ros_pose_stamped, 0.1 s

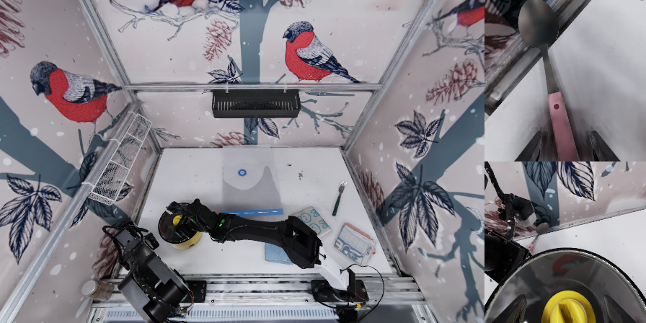R 224 323 152, 30 85 -44, 94 -34 0, 66. L 172 482 14, 40 33 -85, 63 -77 0, 45. Camera -98 64 897, 64 0 -77, -1 -100 0
right_pose: {position: {x: 0.2241, y: 0.3234, z: 0.1519}, orientation: {x: -0.695, y: -0.487, z: -0.433, w: 0.305}}
right_gripper: {position: 0.0660}
left_pose: {position: {x: 0.1718, y: 0.4819, z: 0.0143}, orientation: {x: -0.906, y: -0.325, z: -0.254, w: 0.089}}
left_gripper: {position: 0.0453}

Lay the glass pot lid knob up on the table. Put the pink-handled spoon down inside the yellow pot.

right_pose: {position: {x: 0.2242, y: 0.3235, z: 0.1522}, orientation: {x: -0.695, y: -0.487, z: -0.433, w: 0.305}}
right_gripper: {position: 0.0664}
left_pose: {position: {x: 0.1706, y: 0.4824, z: 0.0147}, orientation: {x: -0.906, y: -0.328, z: -0.253, w: 0.089}}
left_gripper: {position: 0.0455}
